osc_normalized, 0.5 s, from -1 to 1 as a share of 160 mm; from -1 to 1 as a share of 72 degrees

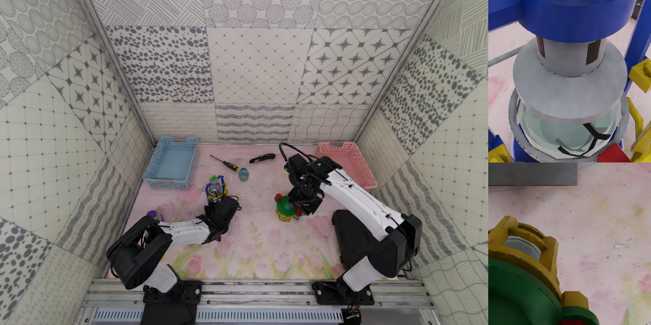R 239 -149 185, 0 1 -100, -64 -76 0, 34. L 328 171 87, 85 19 -50, 22 -98 1, 22. Camera -112 59 886, 63 0 -77, 1 -100 1

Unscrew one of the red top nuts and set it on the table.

[-0.001, 0.002, 0.000, -0.002, 0.003, 0.001, 0.66, -0.001, 0.002, -0.003, 0.002, 0.002, 0.003, 0.89]
